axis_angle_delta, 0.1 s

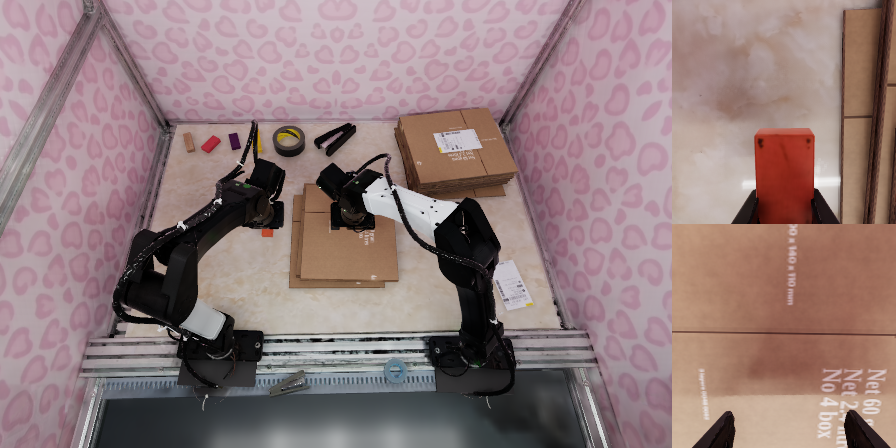R 318 -7 71, 24 -1 -97, 4 -100 2, 66. L 310 216 85, 32 1 -95, 2 -100 -1, 29. Camera -158 34 941, 48 0 -88, 3 -100 1

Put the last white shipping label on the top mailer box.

right position: -2.2 -6.2 1.7; rotation: 0.14 0.32 0.94 5.3; gripper: 9.4
left position: 0.0 0.0 0.0; gripper: 1.2
